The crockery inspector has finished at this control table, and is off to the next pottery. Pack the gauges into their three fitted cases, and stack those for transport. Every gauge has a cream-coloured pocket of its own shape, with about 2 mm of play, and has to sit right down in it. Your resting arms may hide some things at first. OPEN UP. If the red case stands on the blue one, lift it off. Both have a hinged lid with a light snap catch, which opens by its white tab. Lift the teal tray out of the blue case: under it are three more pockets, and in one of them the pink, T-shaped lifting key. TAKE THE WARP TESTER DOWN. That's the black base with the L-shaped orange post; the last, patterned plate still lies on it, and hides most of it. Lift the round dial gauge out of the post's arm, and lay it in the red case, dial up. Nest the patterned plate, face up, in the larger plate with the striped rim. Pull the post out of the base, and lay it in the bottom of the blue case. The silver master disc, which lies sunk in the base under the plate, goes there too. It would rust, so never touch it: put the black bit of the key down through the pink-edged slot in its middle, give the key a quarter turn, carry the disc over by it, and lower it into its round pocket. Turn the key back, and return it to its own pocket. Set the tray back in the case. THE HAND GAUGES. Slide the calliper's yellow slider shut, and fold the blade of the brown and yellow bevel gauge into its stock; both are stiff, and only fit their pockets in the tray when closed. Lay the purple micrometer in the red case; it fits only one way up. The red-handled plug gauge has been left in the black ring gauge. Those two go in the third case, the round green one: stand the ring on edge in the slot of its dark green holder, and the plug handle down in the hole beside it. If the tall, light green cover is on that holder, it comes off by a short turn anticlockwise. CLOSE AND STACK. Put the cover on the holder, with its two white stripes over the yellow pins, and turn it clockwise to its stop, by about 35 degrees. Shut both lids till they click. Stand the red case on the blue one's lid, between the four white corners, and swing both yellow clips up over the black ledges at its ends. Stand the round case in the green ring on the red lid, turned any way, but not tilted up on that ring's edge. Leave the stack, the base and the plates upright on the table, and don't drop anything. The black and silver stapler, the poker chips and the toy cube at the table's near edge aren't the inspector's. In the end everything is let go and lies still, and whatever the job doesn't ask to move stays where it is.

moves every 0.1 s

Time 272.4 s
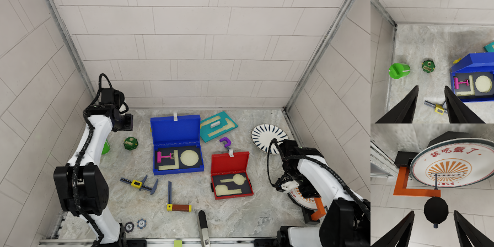C549 R630688328573568491507506600073 L436671392498585553600500503049

R508505505503500499500
R507504504503500499500
R507504503
R506504503503501500500
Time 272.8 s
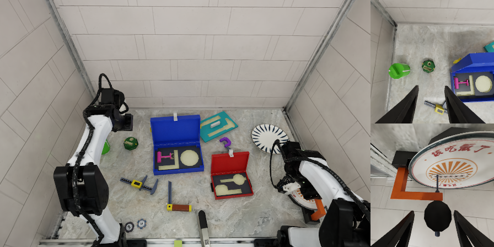C549 R633690327573568490508506599073 L436671392498585553600500503049

R504502504503500500500
R503501506503500500500
R501500506
R501500506503500500500
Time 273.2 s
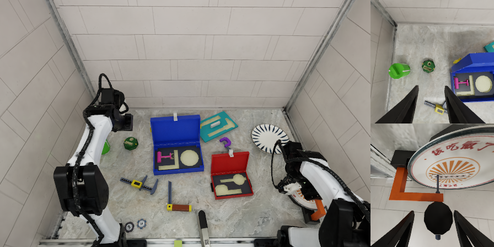C549 R633690327573568490508506599073 L436671392498585553600500503049

R501500505
R501500505503500500500
R500500504
R500500503
